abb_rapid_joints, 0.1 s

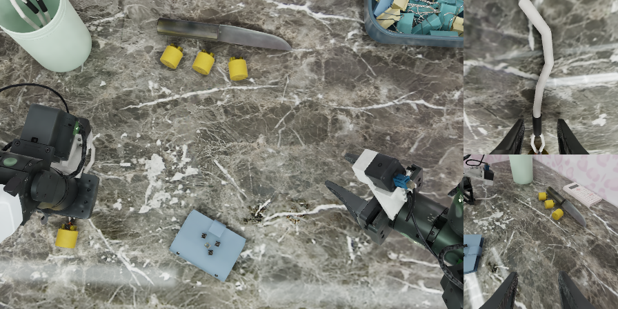R joints 6 65 31 -3 -38 -25, 296 -165 153, 55 69 -48, 78 -62 0, 44. L joints -13 100 57 -47 0 -2, 277 240 18, -1 0 -100, -18 -98 0, 36. Camera 225 4 768, 16 -2 -99, -1 -100 2
T_ROB_R: MoveAbsJ [6.4,65.0,31.2,-3.2,-38.4,-25.4], vmax, fine, tool0;
T_ROB_R: g_MoveTo 43.9;
T_ROB_L: MoveAbsJ [-12.7,100.3,57.5,-47.1,-0.4,-2.5], vmax, fine, tool0;
T_ROB_L: g_MoveTo 36.5;

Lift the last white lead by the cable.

T_ROB_R: g_MoveTo 43.7;
T_ROB_L: MoveAbsJ [-12.4,100.6,57.6,-46.9,-0.4,-2.1], vmax, fine, tool0;
T_ROB_L: g_MoveTo 35.4;
